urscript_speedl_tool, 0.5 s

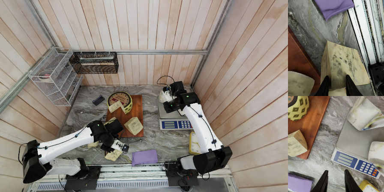R 151 633 425, -18 89 42, 92 1 38, 25. L -181 770 227, 12 99 -2, -37 2 -93, 30. Camera 890, 0 77 63, 100 0 0

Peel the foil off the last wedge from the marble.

speedl(in_tool([0.000, 0.000, 0.000, 0.00, 0.00, 0.00]), a=5) # right
rq_move(187) # right
speedl(in_tool([-0.023, 0.008, -0.043, 0.02, 0.11, -0.06]), a=5) # left
rq_move(175) # left
